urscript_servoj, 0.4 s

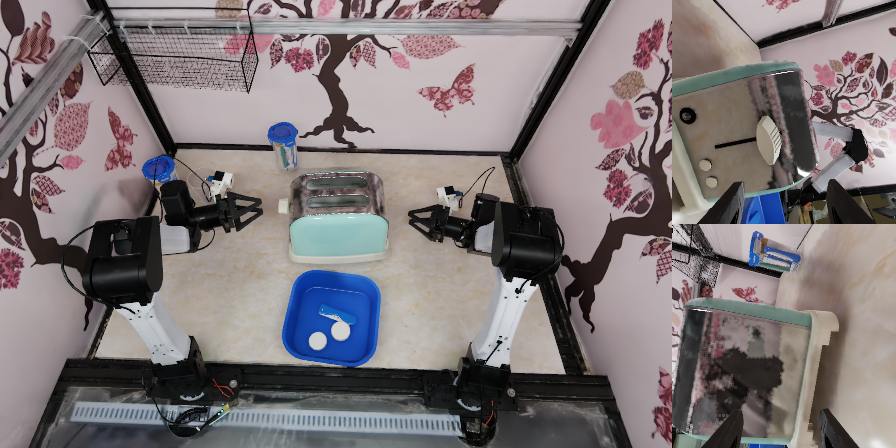R joints -10 122 54 32 -78 42, 419 -208 79, 34 93 -13, 16 -19 -97, 52. L joints 9 104 44 42 80 -58, 379 195 166, 32 -95 -6, -23 -14 96, 55. Camera -170 -23 890, 57 2 -82, 3 -100 -1
servoj([-0.1667, 2.1220, 0.9401, 0.5583, -1.3544, 0.7349]) # right
rq_move(112) # right
servoj([0.1654, 1.8138, 0.7732, 0.7269, 1.3895, -1.0044]) # left
rq_move(103) # left

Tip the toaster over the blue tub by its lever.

servoj([0.1647, 1.8180, 0.7661, 0.7440, 1.3817, -1.0159]) # left
rq_move(102) # left
